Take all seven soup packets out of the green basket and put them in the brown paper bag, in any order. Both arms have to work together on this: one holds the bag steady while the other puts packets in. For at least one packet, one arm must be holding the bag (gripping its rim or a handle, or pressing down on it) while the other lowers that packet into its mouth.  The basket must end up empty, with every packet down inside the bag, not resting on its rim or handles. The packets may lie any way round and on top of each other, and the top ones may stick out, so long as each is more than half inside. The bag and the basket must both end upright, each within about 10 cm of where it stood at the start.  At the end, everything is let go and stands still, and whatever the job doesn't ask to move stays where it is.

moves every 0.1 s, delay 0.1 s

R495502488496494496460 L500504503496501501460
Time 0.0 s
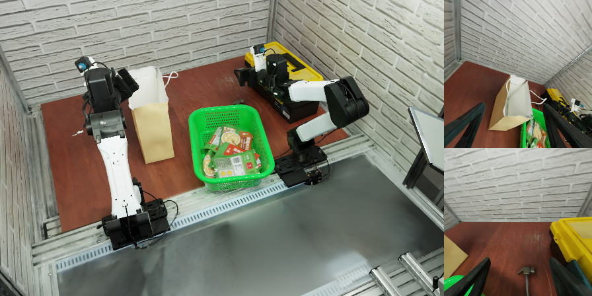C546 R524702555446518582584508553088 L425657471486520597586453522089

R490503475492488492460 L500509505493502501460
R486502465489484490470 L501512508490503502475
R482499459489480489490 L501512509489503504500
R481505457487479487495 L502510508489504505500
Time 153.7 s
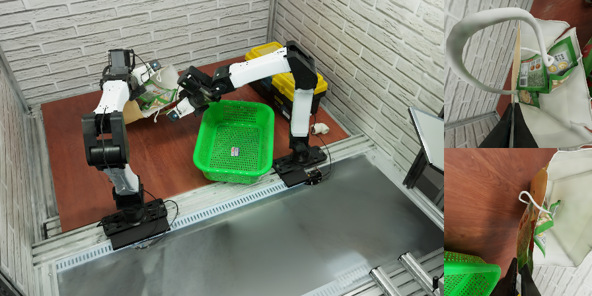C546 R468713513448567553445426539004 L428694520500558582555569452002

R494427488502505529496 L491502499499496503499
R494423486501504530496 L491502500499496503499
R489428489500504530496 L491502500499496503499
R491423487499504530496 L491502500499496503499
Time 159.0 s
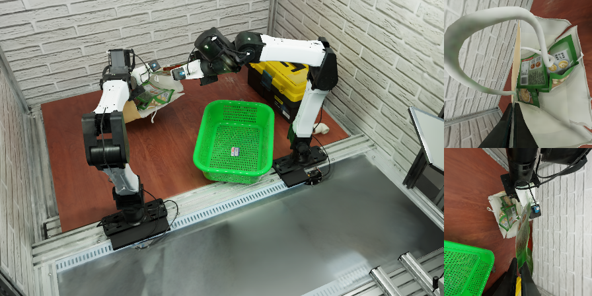C546 R474669500433551554476416550004 L426695520495558581553570453002

R526551498502497472496
R526545499502498474496
R524534500502498478496
R522524501502499483496
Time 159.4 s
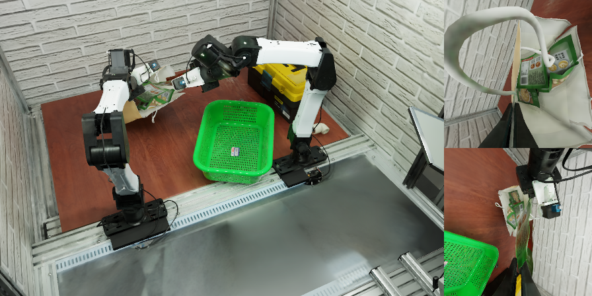C546 R475677500438558553466420549004 L426695520495558581554570453002

R520517502502499486496
R517514502502499488496
R514510501502499491496
R511507501501500493496
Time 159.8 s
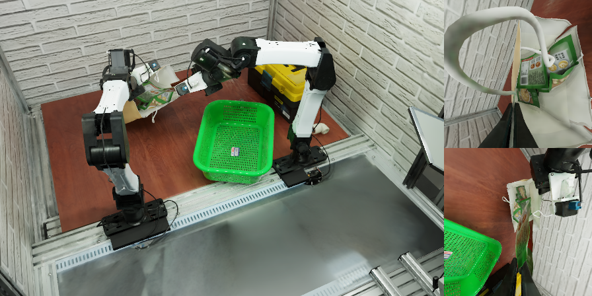C546 R478681500443563553459423548004 L426695520495558581554570453002

R508504501501500496496
R505501501
R502499501
R501498501
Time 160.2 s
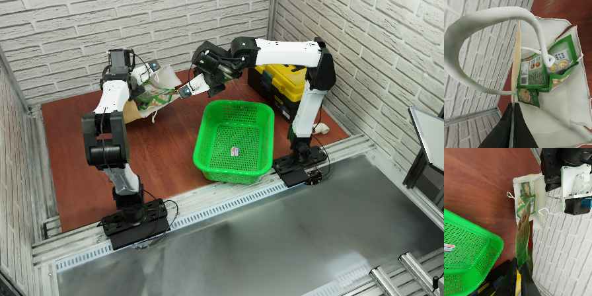C546 R480683500446566553455425547004 L426695520495558581554570453002

R501498501
R500498500
R500497500
R500496501
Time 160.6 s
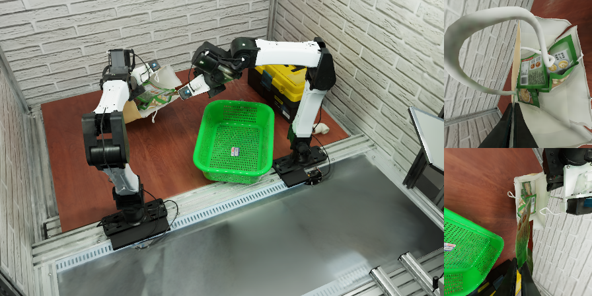C546 R481683500447566553454425547004 L426695520495558581554570453002

R500496501
R500496501
R500497501
R499498501
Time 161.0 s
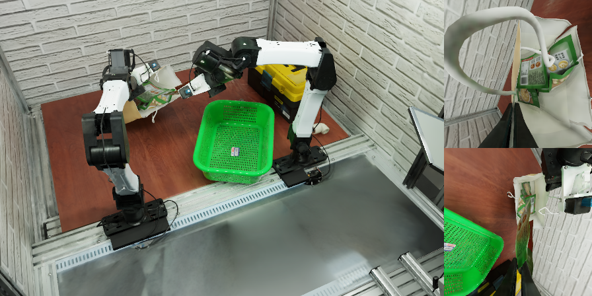C546 R481682500446566553454425547004 L426695520495558581554570453002

hold
R488506508500500502496
R478514515500500503496
R472520519500499504496
R466525521500498504496
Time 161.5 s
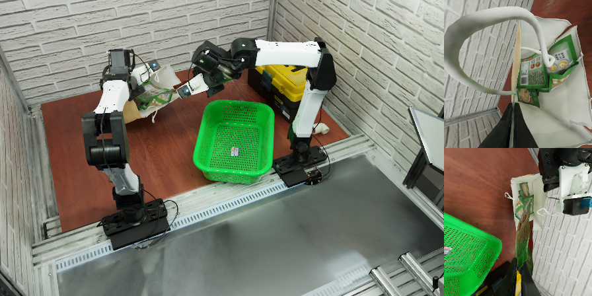C546 R479683502445564554457423547004 L426695520495558581554570453002

R460528519500496504496
R459526516499496505496
R458526518500496505496
R458524519500496506496
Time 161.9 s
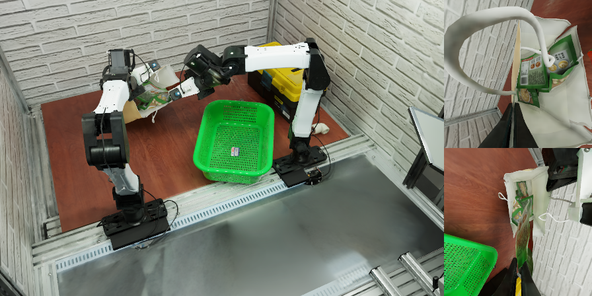C546 R470691509443562555458421546004 L426695520495558581554570453002

R463521518500497506496
R463523519501497506496
R463523520502497507496
R467521518502497506496
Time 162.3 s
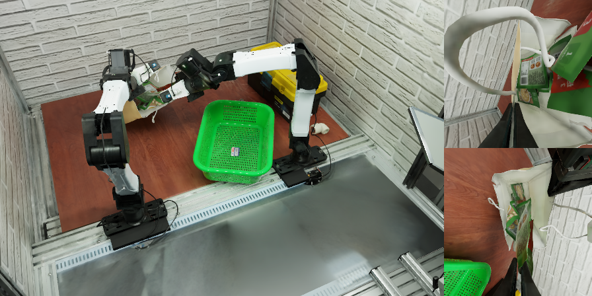C546 R461697515440558555462419544004 L426695520495558581554570453002

R470520517502498505496
R472516515502498505496
R474515514501498505496
R478515512501498504496
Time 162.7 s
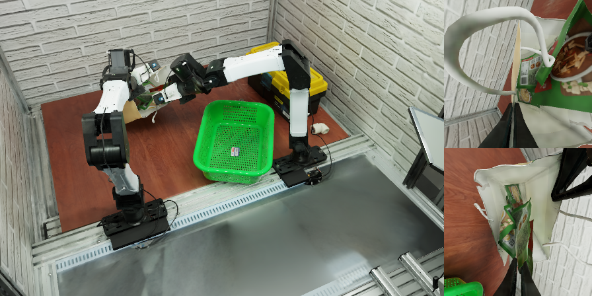C546 R454702520438554557465416541004 L426695520495558581554570453002

R482514511500498503496
R484512509500498503496
R486513508
R487514508
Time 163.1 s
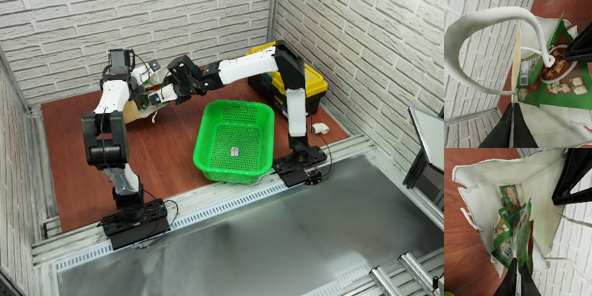C546 R450704523436551558468414540004 L426695520495558581554570453002

R487515507
R487514508500498501496
R488511506
R490508505
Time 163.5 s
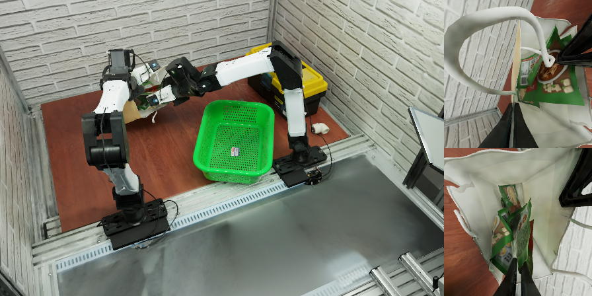C546 R448706524436550558468414539004 L426695520495558581554570453002

R492508504
R493509503
R494510503
R494511503
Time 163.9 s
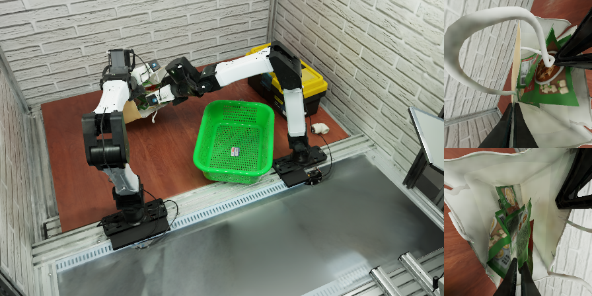C546 R447706525435549558469413538004 L426695520495558581554570453002

R495510503
R497505501
hold
R499498499
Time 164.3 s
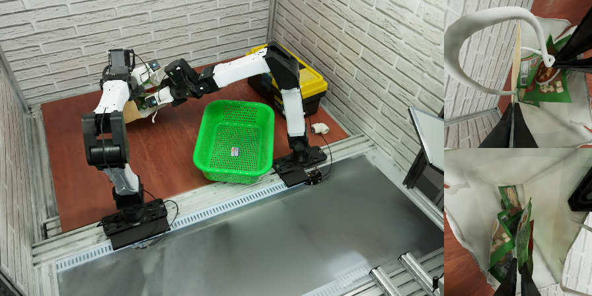C546 R446708526435550557468414539004 L426695520495558581554570453002

hold
hold
hold
hold
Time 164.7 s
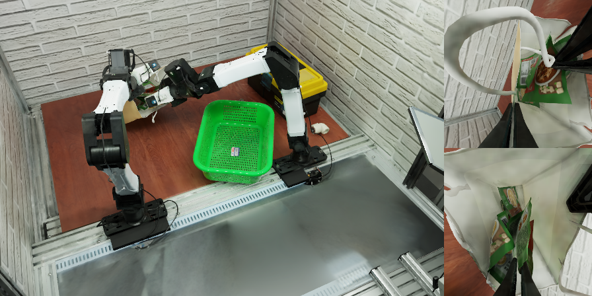C546 R446708525434550557468414539004 L426695520495558581554570453002

R501498499500500500524
R502498499500501500524
R512490491500501500520
R522481484
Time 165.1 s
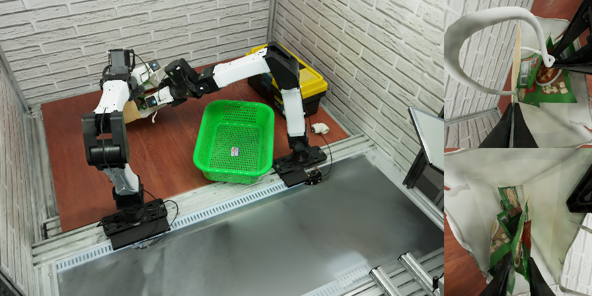C546 R446708525434550557468414539027 L426695520495558581554570453002

R523481485
R528476480500501500515
R531476479499502500515
R531484481499502498508
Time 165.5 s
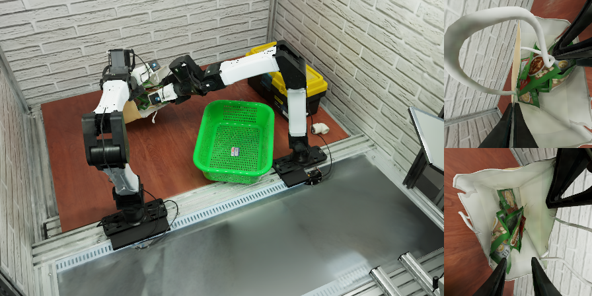C546 R451702521433548556470413538040 L426695520495558581554570453002

R533482479499502497500 L501494500499499498499
R535481479499503497500 L503488501498497497499
R538480477499503496500 L504483501497496495499
R531488484499503497500 L503485500498496496499
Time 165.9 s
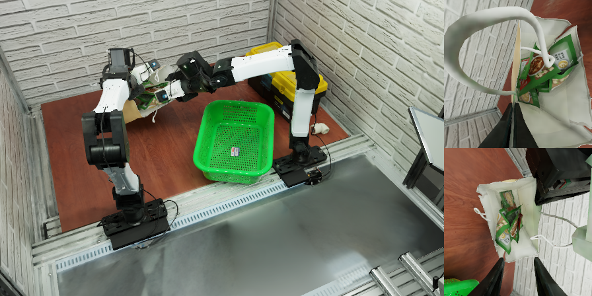C546 R458694514432547556470412538044 L426694520495560580555568452002

R535489487499503496500 L504484500498492494499
R539490488498504494500 L504482501497488492499
R544488485498503493500 L504479502496486491499
R549486485497503492500 L503478502496484489499
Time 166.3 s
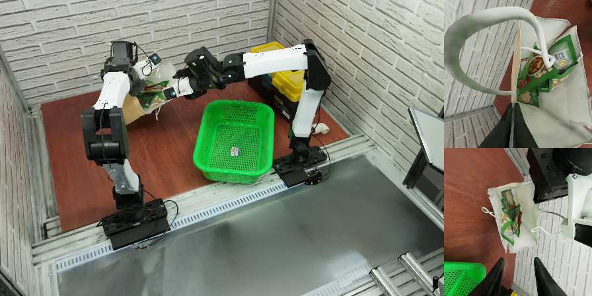C546 R465688510433549556469413539044 L428691521495564577561563452002

R552486489497504492500 L502477501496482489499
R550487491497504492500 L501477500497482490499
R552487492497504491500 L499478498498482489499
R553488492496504490500 L497479496499481489499
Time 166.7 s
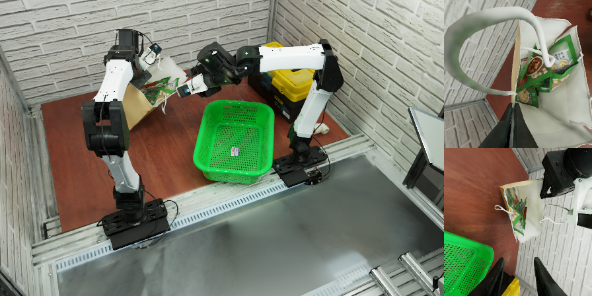C546 R478683505436554554464416542044 L430688521492571570573552455002

R552489493496504490500 L495480496500481490499
R540494496498503492500 L494480494500479488499
R528500498499503494500 L493480493500478487499
R518503500500503495500 L492481490500476485499
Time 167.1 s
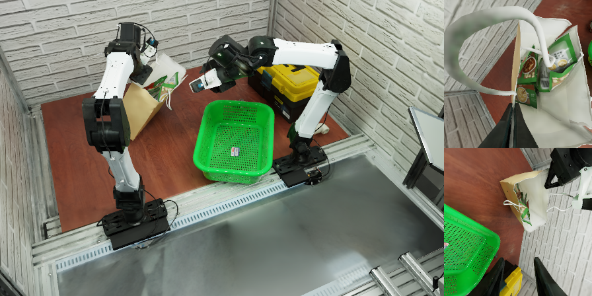C546 R488679503440560553460420545044 L431686519490576565584541464002

R512502500500502497500 L492481489500475484499
R510500500 L491484485502474484499
R508499500 L490486481503474484499
R507498500 L490489475505474483499
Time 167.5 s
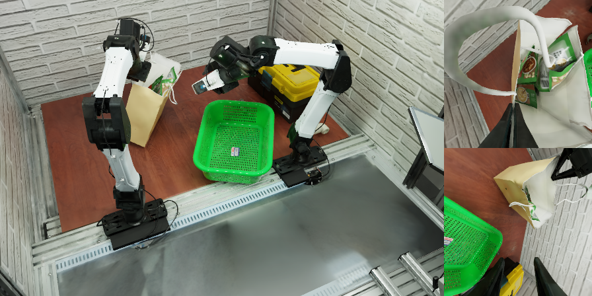C546 R491680503442562553458422546044 L430685516490581558595526481002

R506497501 L490491467505474482499
R504497501 L490492462506474482499
R501498501 L491493462506475482499
L492495466507476484499
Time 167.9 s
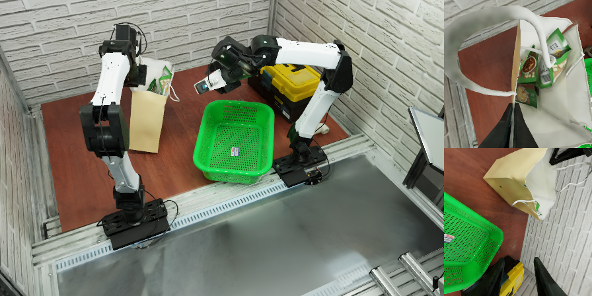C546 R492680503443562554458422546044 L429687506491583555600509503002

L493496470508479486499
L494496476508482488499
L495497483508485491499
L495497489508488493499
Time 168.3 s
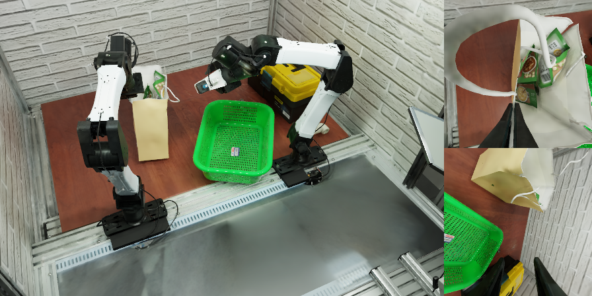C546 R492680503443562554458422546044 L428690495492584554598496520002

L496497493507490495499
L495496497507492497499
L496496500506494499499
L496498501505496500499
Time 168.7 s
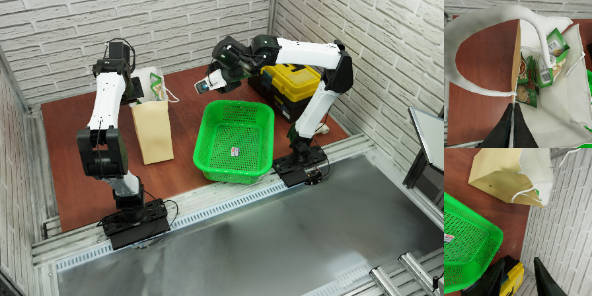C546 R492680503443562554458422546044 L428692492493583555596490527002

L495498502505497500499
L495500503505497501499
L496503504504497501499
L496503505504497501499
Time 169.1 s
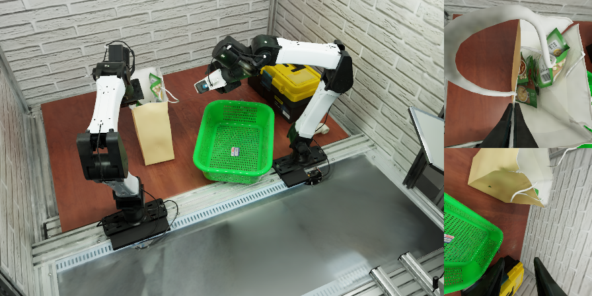C546 R492680503443562554459421546044 L428692491493582557595489528002

L496502506503497501499
L495501507503497501499
L495501506502497501499
L496501506502497501499
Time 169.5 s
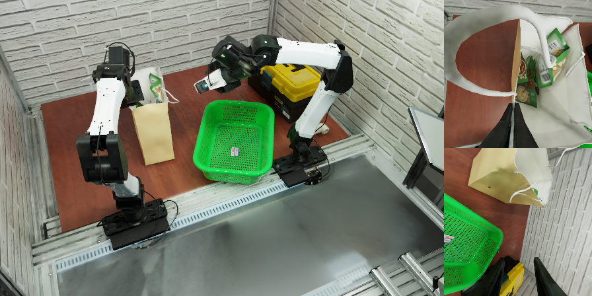C546 R492680503443562554459421546044 L428693491493581558595489528002

L496500506502497501499
L496500505502497501499
L496500504502497501499
L496500504
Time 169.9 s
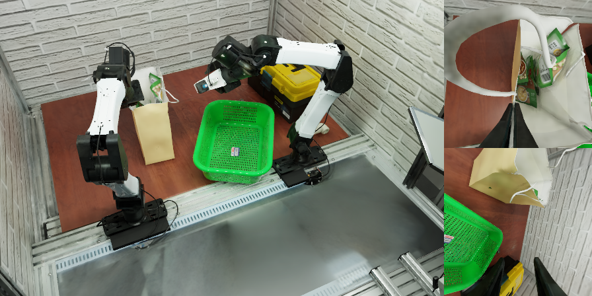C546 R492680503443562554459421546044 L428693491493581558595488528002

L497499503
L497499502
L498498501
L498498501
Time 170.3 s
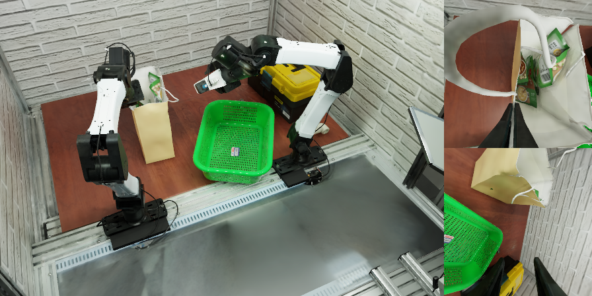C546 R492680503443562554458421546044 L427693492492581559595488530002

L498498500
L497498500
L498498500
L498498500
L498498500
L498498500
L498498500
L498498500
L499499500
L499499500
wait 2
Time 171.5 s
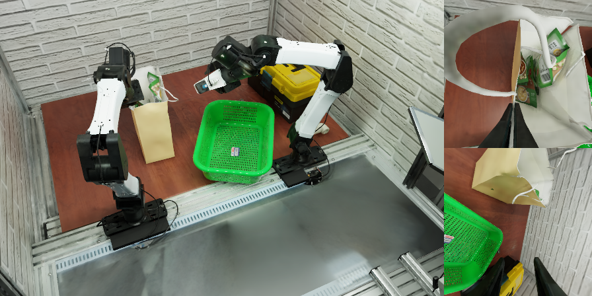C546 R492680503443562554458421546044 L427693492491580559594488531002

hold
hold
hold
hold
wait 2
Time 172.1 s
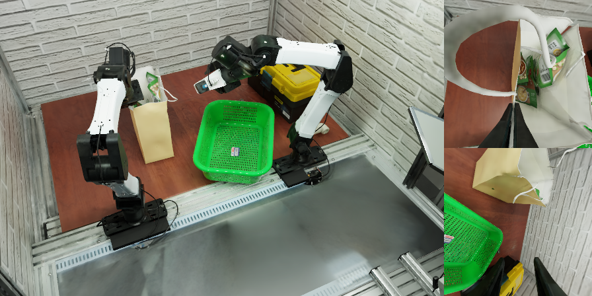C546 R492680503443562554458421546044 L427693492490580559594488531002

L501500500500502500525
L501500499500502500525
L502501499500501499518
L503503497
L504495490498501498500
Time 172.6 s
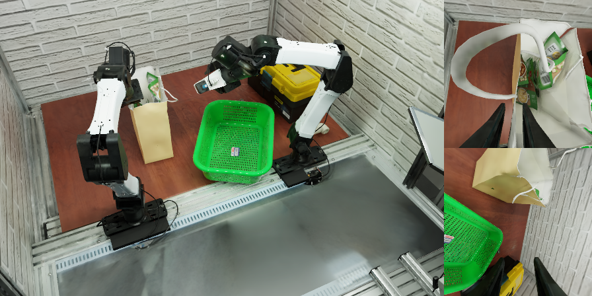C546 R492680503443562554458421546044 L426693493489579560595490530026

L505488484498501498500
L506480479498501498500
L507474476
L507471472500500499510
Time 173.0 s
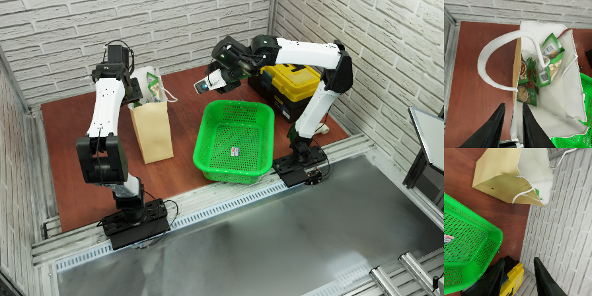C546 R492680503443562554458421546044 L426689491489579561595489530026

L507471468501500499510
L507469464503499500506
L505466462505497501500
L504477471503497500500
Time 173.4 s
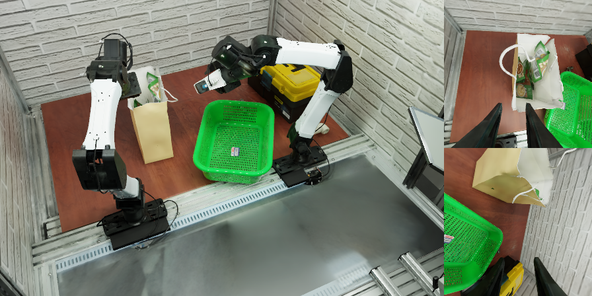C546 R492680503443562554458421546044 L428677483489574566595489528035

L501491482499497500500
L498503491496497499500
L499506495495498499500
L500505497496498498500
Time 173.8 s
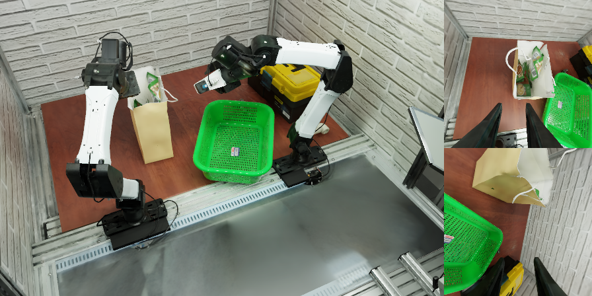C546 R492680503443562554458421546044 L429671478488570570595488528036

L501504497496499498500
L501503497497499499500
L501501498
hold
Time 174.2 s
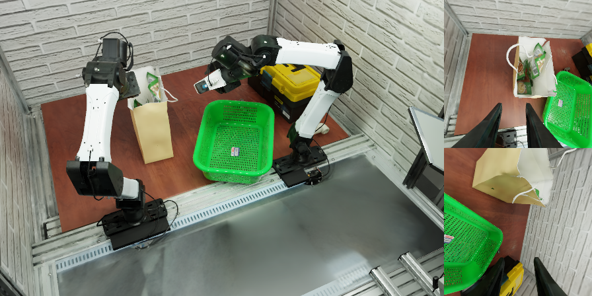C546 R492680503443562554458421546044 L429673477488573567595489530036

hold
hold
hold
hold
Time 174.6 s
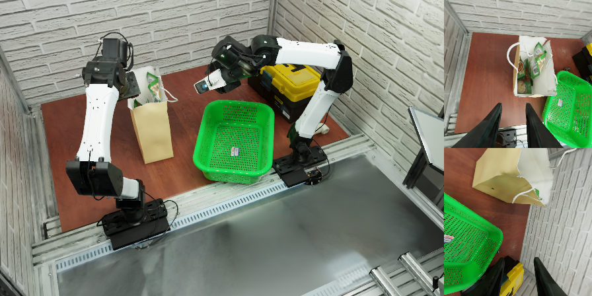C546 R492680503443562554458421546044 L429673477488573567595488530036

hold
hold
hold
hold
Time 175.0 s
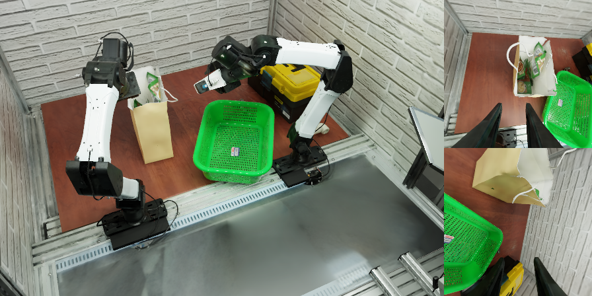C546 R492680503443562554458421546044 L429673477488573567595488530036

hold
hold
hold
hold
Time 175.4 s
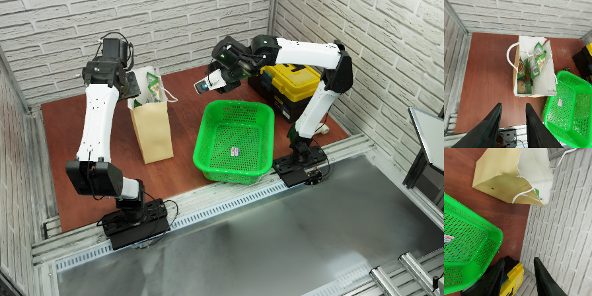C546 R492680503443562554458421546044 L429673477488573567595489530036

hold
hold
hold
hold
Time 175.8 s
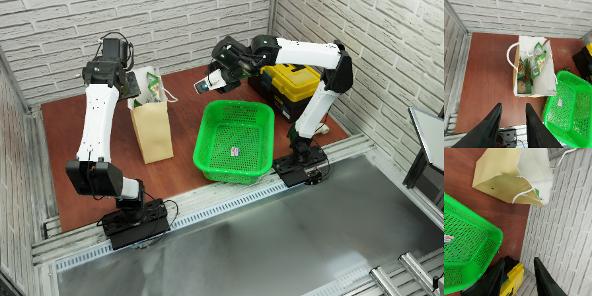C546 R492680503443562554458421546044 L429673477488573567595489530036

done
